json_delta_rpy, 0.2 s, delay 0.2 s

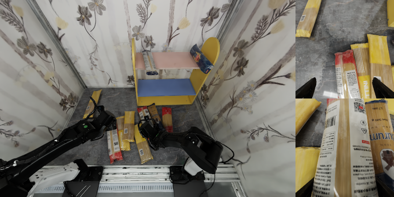R 282 -79 38, 68 14 -72, 31 -95 11, 83. L 259 198 166, 62 12 -78, 18 -98 -2, 94. Camera -58 -61 800, 64 -1 -77, -1 -100 1

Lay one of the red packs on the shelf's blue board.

{"right": {"grip": 0.41}, "left": {"grip": 1.00}}
